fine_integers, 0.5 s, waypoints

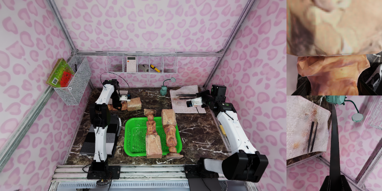R 396 -313 276, 82 9 -57, 52 32 79, 15. L 453 247 83, -5 -16 -99, -98 -19 8, 69. Camera -119 52 889, 65 0 -76, -1 -100 -1
39608,-31295,27582,12954,18947,7812,1470,45327,24657,8296,23071,-18901,965,6870

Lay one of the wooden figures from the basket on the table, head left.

39613,-31295,27604,12939,18943,7831,0,45999,23249,5886,19109,-21484,2082,2745
